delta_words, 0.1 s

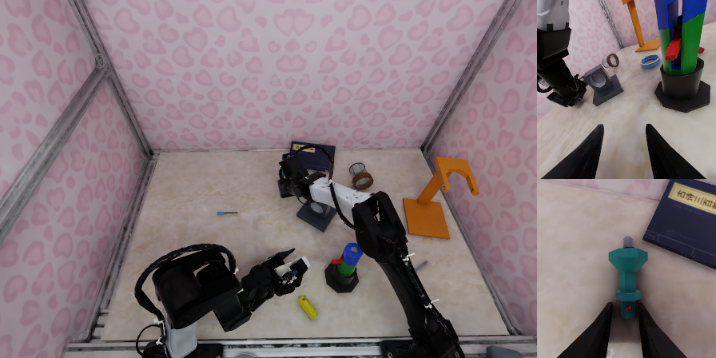R 70 855 661, -15 77 61, 97 -1 25, 33. L 78 796 344, 70 26 67, 55 41 -73, 55. Camera 871, 0 78 63, 100 0 0

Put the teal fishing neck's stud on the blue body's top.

R right 1 up 2 away 5 cw 1 close 1 L right 0 tipaway 0 close 1
